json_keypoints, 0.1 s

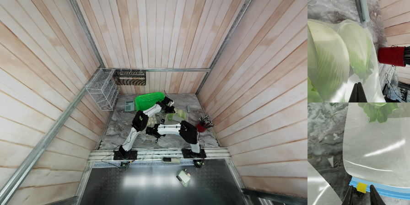R 213 -40 34, 51 -36 -78, -41 -90 15, 25. L 374 -173 106, 0 -78 -63, -36 -58 73, 0. Camera -128 64 886, 63 -2 -77, -2 -100 0
{"right": {"points": [151.7, 3.6, 127.9, 221.9, -19.4, 30.6, 203.3, -60.1, 37.4]}, "left": {"points": [374.1, -79.4, 181.2, 370.3, -178.9, 113.4, 377.4, -167.2, 98.8]}}

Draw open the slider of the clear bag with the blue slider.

{"right": {"points": [152.5, 5.6, 122.6, 221.3, -21.1, 26.0, 205.5, -55.9, 32.1]}, "left": {"points": [373.2, -78.8, 172.1, 367.7, -176.3, 101.6, 374.4, -164.2, 87.2]}}
